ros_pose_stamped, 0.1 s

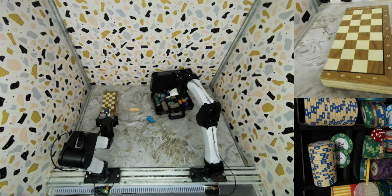R 501 -175 142, 22 15 -96, 94 23 25, 52. L 352 336 100, 89 32 -32, 29 -95 -15, 98. Camera -136 69 877, 65 -2 -76, -1 -100 2
right_pose: {position: {x: 0.5010, y: -0.1752, z: 0.1420}, orientation: {x: 0.609, y: 0.782, z: 0.127, w: 0.039}}
right_gripper: {position: 0.0520}
left_pose: {position: {x: 0.3521, y: 0.3358, z: 0.1005}, orientation: {x: -0.809, y: -0.076, z: -0.564, w: 0.146}}
left_gripper: {position: 0.0976}

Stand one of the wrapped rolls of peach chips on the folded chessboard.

right_pose: {position: {x: 0.4867, y: -0.1844, z: 0.1262}, orientation: {x: 0.590, y: 0.803, z: 0.081, w: 0.023}}
right_gripper: {position: 0.0531}
left_pose: {position: {x: 0.3521, y: 0.3358, z: 0.1006}, orientation: {x: -0.809, y: -0.076, z: -0.564, w: 0.146}}
